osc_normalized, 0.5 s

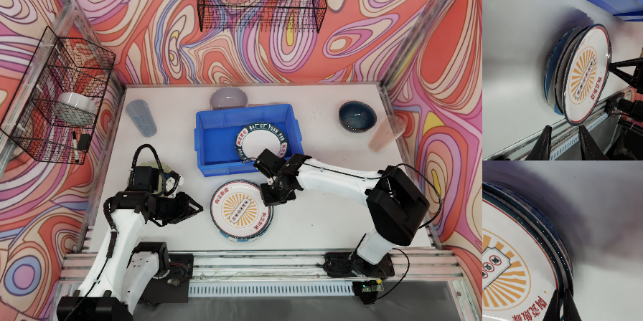R 193 -42 47, -1 19 -98, 21 -96 -19, 3. L 146 189 106, 17 -65 -74, 14 -73 67, 27. Camera -113 47 896, 48 1 -88, -1 -100 -1

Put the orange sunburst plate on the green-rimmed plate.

[0.000, 0.002, 0.001, 0.000, 0.000, 0.000, 0.95, 0.003, 0.005, 0.001, 0.008, 0.003, -0.001, 0.37]
